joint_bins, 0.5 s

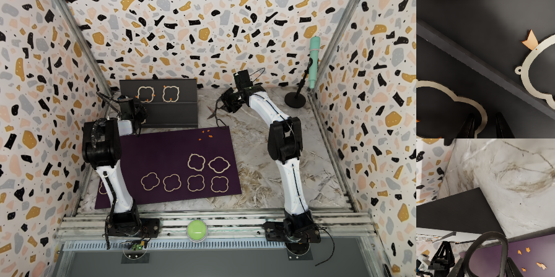R joints 21 137 124 -38 -25 67, 541 -32 142, 40 59 -71, -46 -54 -71, 39. L joints 8 117 67 15 4 -34, 535 365 81, 82 4 -57, 38 -78 49, 19. Camera -199 -11 928, 56 4 -82, 3 -100 -2

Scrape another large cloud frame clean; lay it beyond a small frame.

128 128 128 128 128 128 0 128 117 123 124 128 128 0
